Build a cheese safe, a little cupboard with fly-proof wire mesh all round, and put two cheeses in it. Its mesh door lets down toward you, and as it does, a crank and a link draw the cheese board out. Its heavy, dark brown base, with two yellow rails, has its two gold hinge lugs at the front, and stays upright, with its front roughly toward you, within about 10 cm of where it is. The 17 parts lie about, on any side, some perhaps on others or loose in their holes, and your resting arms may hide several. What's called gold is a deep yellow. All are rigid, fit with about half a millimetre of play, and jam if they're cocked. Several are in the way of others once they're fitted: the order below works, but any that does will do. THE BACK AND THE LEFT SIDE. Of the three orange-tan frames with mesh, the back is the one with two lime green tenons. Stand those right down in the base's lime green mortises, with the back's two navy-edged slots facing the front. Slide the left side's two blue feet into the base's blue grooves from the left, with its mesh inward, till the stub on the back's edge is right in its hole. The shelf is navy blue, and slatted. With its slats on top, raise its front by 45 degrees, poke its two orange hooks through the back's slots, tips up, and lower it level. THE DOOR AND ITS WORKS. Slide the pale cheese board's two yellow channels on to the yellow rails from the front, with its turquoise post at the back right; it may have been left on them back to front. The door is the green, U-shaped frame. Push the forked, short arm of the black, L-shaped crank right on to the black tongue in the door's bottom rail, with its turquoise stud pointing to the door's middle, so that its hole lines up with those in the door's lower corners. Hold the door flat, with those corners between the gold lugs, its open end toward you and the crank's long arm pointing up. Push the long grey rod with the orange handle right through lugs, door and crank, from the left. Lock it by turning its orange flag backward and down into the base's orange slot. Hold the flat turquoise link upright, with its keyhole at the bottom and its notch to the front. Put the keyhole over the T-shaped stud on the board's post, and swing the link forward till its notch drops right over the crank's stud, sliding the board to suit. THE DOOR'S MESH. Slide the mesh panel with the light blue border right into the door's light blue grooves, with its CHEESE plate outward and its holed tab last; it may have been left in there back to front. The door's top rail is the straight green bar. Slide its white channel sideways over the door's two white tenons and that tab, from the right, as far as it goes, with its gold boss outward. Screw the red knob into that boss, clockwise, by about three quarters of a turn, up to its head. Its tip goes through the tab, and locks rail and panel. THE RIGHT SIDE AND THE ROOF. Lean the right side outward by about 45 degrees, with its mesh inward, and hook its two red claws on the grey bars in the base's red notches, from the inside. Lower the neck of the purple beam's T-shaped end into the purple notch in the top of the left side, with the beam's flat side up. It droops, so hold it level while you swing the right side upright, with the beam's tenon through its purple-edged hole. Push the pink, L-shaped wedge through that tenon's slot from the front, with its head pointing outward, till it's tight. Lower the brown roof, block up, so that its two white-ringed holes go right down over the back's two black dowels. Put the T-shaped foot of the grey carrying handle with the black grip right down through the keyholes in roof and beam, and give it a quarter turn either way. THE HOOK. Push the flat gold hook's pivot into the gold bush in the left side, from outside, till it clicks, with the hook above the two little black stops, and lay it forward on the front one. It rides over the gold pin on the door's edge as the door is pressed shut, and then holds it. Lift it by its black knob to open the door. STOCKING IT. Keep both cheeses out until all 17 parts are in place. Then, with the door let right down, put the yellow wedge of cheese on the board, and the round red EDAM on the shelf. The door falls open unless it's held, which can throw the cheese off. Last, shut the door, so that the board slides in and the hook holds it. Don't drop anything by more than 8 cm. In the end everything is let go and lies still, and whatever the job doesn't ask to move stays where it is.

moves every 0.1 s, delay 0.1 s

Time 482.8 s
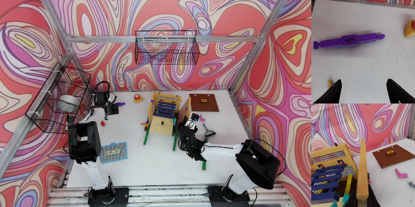C551 R543677371515516597594528480012 L424700401494579561599497514068

L485510516499492502500
L485510518499492502500
L487511514499493501500
L488511511498494501500
